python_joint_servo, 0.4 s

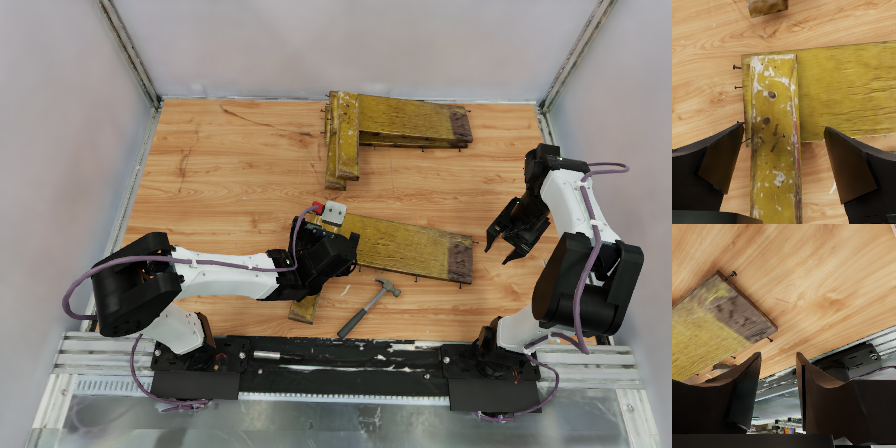R joints -12 86 63 -68 0 29, 217 -332 100, -2 1 -100, -66 -75 1, 37. L joints -65 85 39 1 -44 -30, 236 47 77, 84 -16 -52, -24 -97 -9, 85. Camera -179 6 934, 48 2 -88, 3 -100 -1
right.servo_j([-0.211, 1.498, 1.097, -1.182, -0.003, 0.504])
right.gripper.move(0.037)
left.servo_j([-1.137, 1.487, 0.675, 0.012, -0.768, -0.521])
left.gripper.move(0.085)

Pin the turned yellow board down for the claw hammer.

right.gripper.move(0.036)
left.servo_j([-1.124, 1.479, 0.668, 0.050, -0.806, -0.486])
